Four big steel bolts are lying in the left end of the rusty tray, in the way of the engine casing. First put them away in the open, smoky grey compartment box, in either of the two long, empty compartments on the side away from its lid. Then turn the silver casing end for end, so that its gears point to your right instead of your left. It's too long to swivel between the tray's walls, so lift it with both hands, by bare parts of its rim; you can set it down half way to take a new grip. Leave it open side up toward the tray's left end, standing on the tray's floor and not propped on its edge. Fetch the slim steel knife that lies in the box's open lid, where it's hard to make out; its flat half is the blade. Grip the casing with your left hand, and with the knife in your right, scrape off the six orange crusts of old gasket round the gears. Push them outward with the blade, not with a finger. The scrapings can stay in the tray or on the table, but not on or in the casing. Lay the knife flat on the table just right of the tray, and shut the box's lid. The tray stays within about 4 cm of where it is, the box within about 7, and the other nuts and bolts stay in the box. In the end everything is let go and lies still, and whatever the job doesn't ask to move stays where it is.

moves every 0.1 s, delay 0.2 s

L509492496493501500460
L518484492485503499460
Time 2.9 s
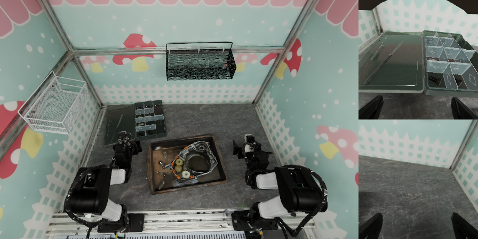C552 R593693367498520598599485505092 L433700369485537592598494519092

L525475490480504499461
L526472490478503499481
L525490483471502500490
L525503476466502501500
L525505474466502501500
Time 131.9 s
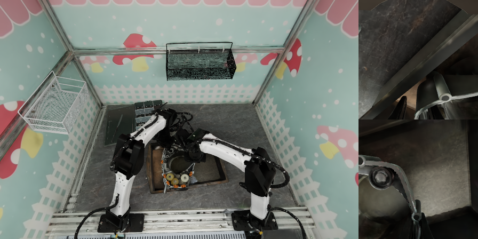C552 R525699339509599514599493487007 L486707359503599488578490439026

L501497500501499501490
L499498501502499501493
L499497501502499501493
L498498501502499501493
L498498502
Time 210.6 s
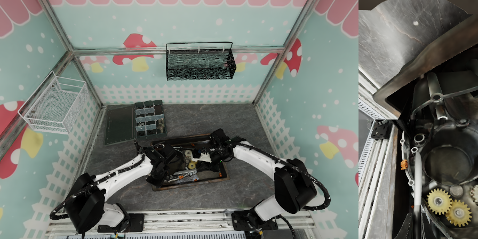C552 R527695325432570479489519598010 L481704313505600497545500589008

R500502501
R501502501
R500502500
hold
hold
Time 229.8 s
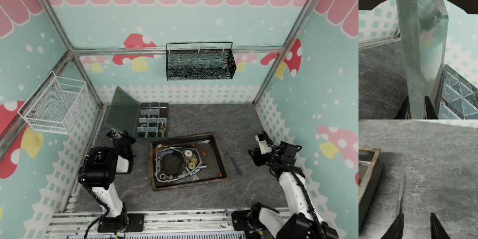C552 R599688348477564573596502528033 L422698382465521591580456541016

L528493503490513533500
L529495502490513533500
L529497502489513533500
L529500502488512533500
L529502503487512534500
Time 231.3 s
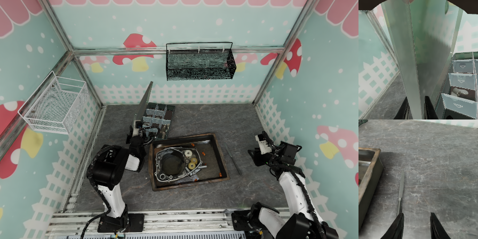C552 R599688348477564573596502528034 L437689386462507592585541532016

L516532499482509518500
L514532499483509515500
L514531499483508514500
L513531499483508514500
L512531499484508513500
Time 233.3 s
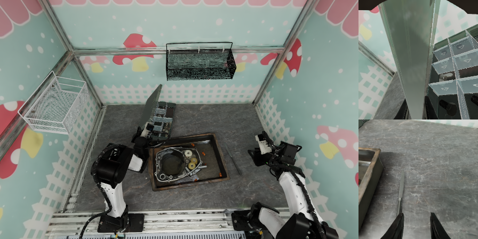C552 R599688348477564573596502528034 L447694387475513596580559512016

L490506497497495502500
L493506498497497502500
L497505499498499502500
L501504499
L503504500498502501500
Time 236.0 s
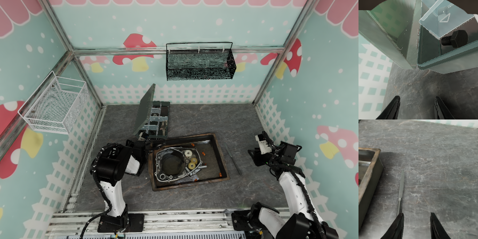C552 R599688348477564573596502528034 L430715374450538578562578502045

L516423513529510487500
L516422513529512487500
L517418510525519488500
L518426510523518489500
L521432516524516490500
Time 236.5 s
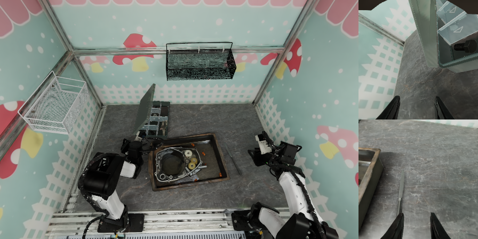C552 R599688348477564573596502528034 L429705370453535581565576505045

L525431514521521491500
L525422511518527492500
L523418512521524491500
L525428516523520491500
L528429518519524492500
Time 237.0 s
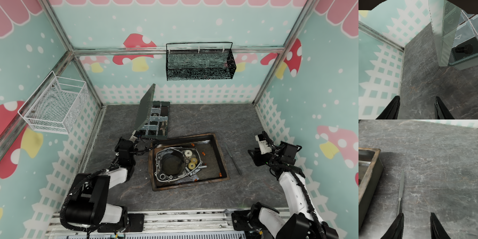C552 R599688348477564573596502528034 L427693367464536586568573497045

L526432519520521493500
L524425521524518493500
L525428522526514493500
L524417524525520493500
L522414525526518493500
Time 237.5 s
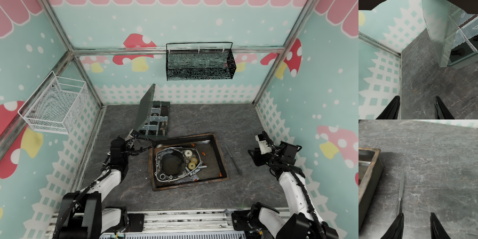C552 R599688348477564573596502528034 L428690365475542587569571486045

L521413525528516493500
L524423521528514494500
L523433518526512494500
L522432519527511494500
L521430520528510495500
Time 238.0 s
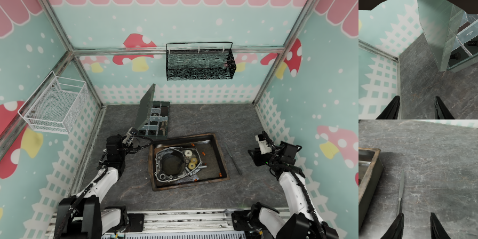C552 R599688348477564573596502528034 L429687366483544588570568479045

L517431519527509495500
L515419520525515495500
L511431517521513496500
L508430519516517498500
L507438520510521500500
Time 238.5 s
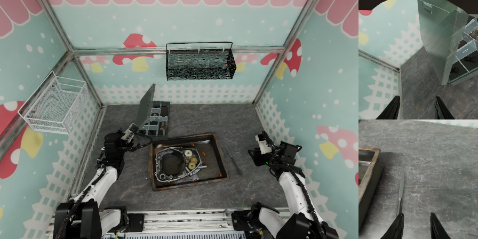C552 R599688348477564573596502528034 L433675370493535594571568481045

L512442529507525502500
L518449537506528502500
L527464541503530503500
L530472542502530503500
L527480531503524503500
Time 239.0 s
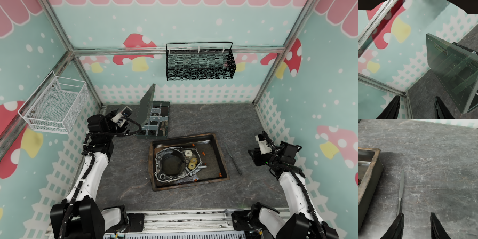C552 R599688348477564573596502528034 L434651381515527595567568470045

L523487519505519503500
L519495509505514502500
L515495509506510502500
L513493511507508502500
L513491512508508502500
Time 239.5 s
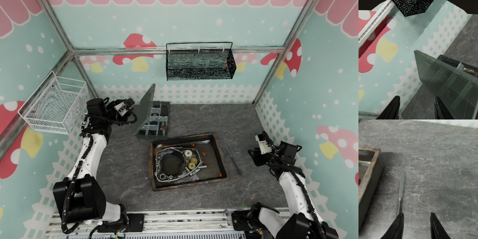C552 R599688348477564573596502528034 L442648389537531587558566452045

L512490512508508502500
L510490512508507502500
L508491511508505502500
L506491509508504502500
L504491509508503502500
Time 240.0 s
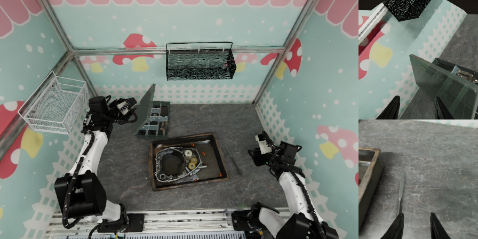C552 R599688348477564573596502528034 L445648390543532585555565448045

L503491509509503502500
L503491510509503502500
L502491510509502502500
L502490509509502501500
L501487508509501501500
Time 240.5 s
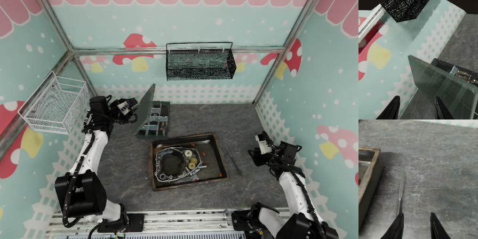C552 R599688348477564573596502528034 L446648390544533584554565446045

L501486505508501501500
L500489504507501501500
L500492503505500501500
L500496502
hold
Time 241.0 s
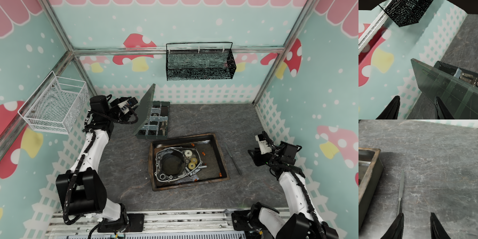C552 R599688348477564573596502528034 L446646392545528585552569450045

hold
L499503500
L498503500
L498503500
L499503500
L499503500
L499503500
L499503500
L499503499
L501516503494498502500
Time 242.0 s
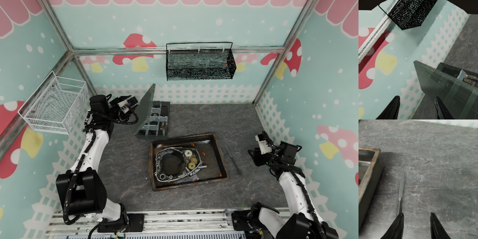C552 R599688348477564573596502528034 L446645393545526586552571452045

L503528507490497504500
L505539510487496505500
L505541511486495507500
L503536511487494508500
L502531511488494508500
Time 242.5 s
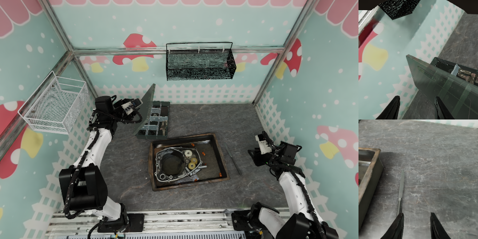C552 R599688348477564573596502528034 L448655395542536583551566445045

L508525507493495506500
L512520503496497504500
L512512500499498502500
L511512500499499502500
L509511501499499502500
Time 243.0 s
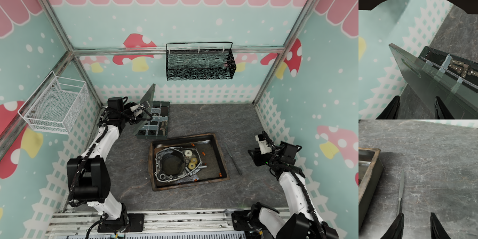C552 R599688348477564573596502528034 L452667397536549579548563439045

L509509502
L509510502499500502500
L509511501
L509511501499501502500
L509511500
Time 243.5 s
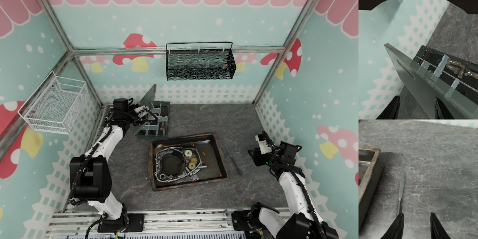C552 R599688348477564573596502528034 L456670397534552578547563438045

L509511500499501502500
L507510500
L504508500
L502507500
L501506500
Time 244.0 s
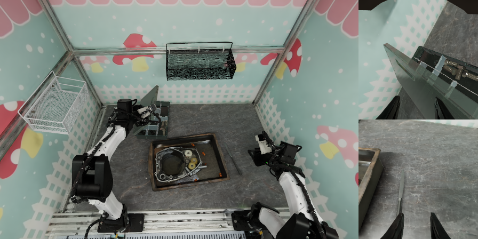C552 R599688348477564573596502528034 L459671398533553578545563437045

L501506500
L502506500
L501505500
L501504499
L501503499
L501502499
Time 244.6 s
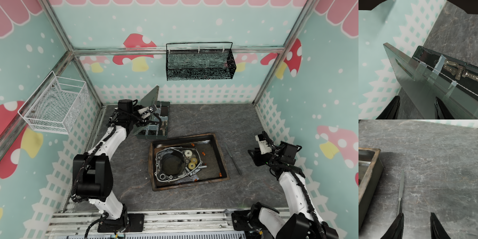C552 R599688348477564573596502528034 L459672398533553578545564437045

hold
hold
L510511499497502503500
L520522499495503505500
L525532499494504507500
L523535500493504508500
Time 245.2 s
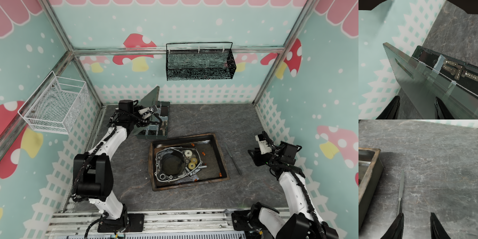C552 R599688348477564573596502528034 L461675398534555576542564436045

L516533501494502509500
L511531503495502509500
L508528504495501509500
L505526506496501509500
L503522507496501508500
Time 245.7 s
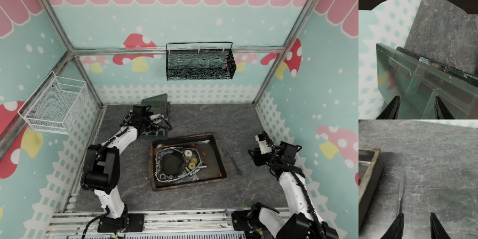C552 R599688348477564573596502528034 L471691397533565568532560427045

L501517507497500507500
L498510507498500506500
L497506507499499505500
L497504507499499505500
L498503507499499504500
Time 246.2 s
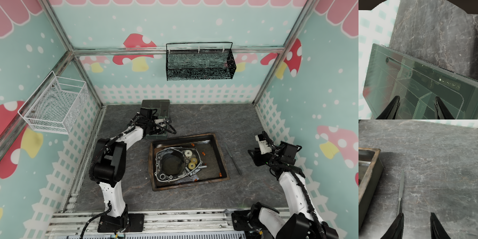C552 R599688348477564573596502528034 L473701398530571564525558423045

L498503506499499504500
L498502505
L498504503498499503500
L498508503497500503500
L499510503497500503500
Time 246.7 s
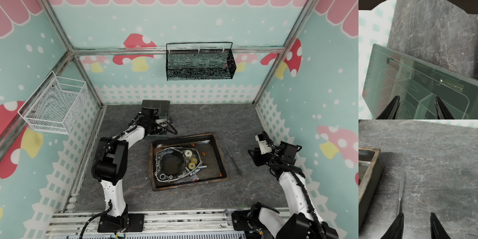C552 R599688348477564573596502528034 L474702399528572564523559423045

L498511502496500503500
L498511500496499503500
L497511499496499502500
L497511498496499502500
L497511498496499502500
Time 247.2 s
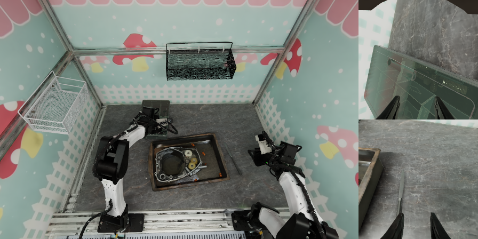C552 R599688348477564573596502528034 L474702400527572564522560423045

L497511498496499502500
L497511498496499502500
L497511497496499502500
L497511497496499502500
L497511497496499502500
L497510496496499501500
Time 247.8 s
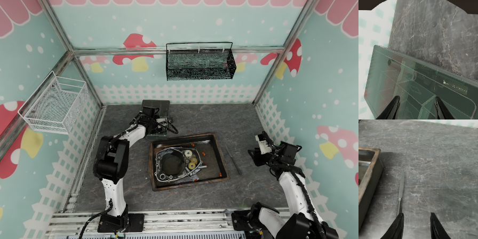C552 R599688348477564573596502528034 L474702401527572564522560423045

L497510496497500501500
L497510496497500501500
L497510496497499501500
L497486497502499500500
L497462497507499499500
L486447488508499498500
L475432479509500498500
L478434483510500497500
L475438485510500496500
